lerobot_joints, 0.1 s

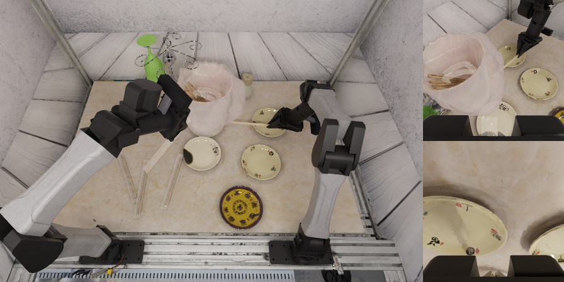R joints -7 131 108 -66 -25 90, 455 -246 74, 6 41 -91, -99 12 -2, 6. L joints -36 81 87 -42 8 12, 306 68 291, 57 -58 -58, -75 -65 -10, 12. Camera -82 -18 866, 51 0 -86, 0 -100 0
{"right_j1.pos": -6.8, "right_j2.pos": 130.6, "right_j3.pos": 108.2, "right_j4.pos": -66.4, "right_j5.pos": -24.6, "right_j6.pos": 90.2, "right_grip.pos": 8, "left_j1.pos": -35.6, "left_j2.pos": 80.7, "left_j3.pos": 86.7, "left_j4.pos": -41.9, "left_j5.pos": 7.7, "left_j6.pos": 12.4, "left_grip.pos": 16}

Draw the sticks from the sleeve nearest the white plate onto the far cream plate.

{"right_j1.pos": -11.8, "right_j2.pos": 136.6, "right_j3.pos": 118.1, "right_j4.pos": -69.1, "right_j5.pos": -24.5, "right_j6.pos": 95.5, "right_grip.pos": 4, "left_j1.pos": -34.0, "left_j2.pos": 78.8, "left_j3.pos": 91.0, "left_j4.pos": -24.8, "left_j5.pos": 5.3, "left_j6.pos": 5.3, "left_grip.pos": 11}
